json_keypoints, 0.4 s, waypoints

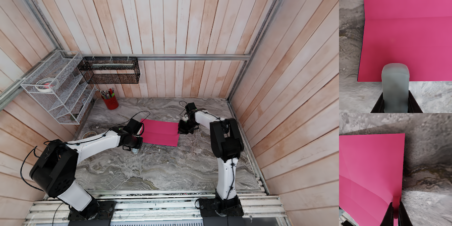R 410 -136 37, 8 45 -89, -18 -87 -46, 8. L 326 133 53, 33 -6 -94, -21 -98 -1, 28. Camera -51 -59 800, 64 -1 -77, -2 -100 0
{"right": {"points": [401.2, -190.2, 143.5, 412.8, -123.5, 43.4, 407.8, -148.3, 30.4]}, "left": {"points": [286.0, 140.2, 165.7, 320.9, 109.5, 52.5, 330.9, 156.0, 53.0]}}

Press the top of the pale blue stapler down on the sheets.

{"right": {"points": [401.7, -190.8, 143.5, 412.7, -127.6, 41.6, 409.1, -145.0, 32.4]}, "left": {"points": [287.3, 144.3, 148.2, 316.2, 128.4, 32.4, 320.5, 147.9, 32.5]}}
